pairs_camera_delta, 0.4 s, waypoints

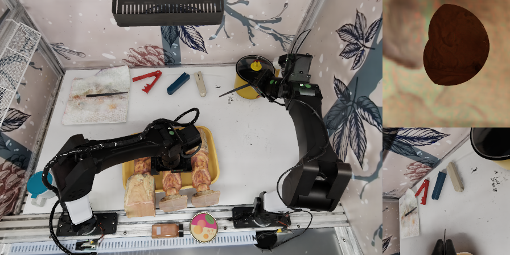R 211 -156 808, -46 -30 84, 67 50 54, 1. L -71 156 843, -3 53 85, 99 -7 8, 86. Camera 883, 1 -50 -86

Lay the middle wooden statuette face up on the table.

R: position x=+0 y=+0 z=+0 grip=-1 | L: position x=+0 y=-1 z=+2 rotation rx=+0.0 ry=+0.1 rz=+0.0 grip=-1
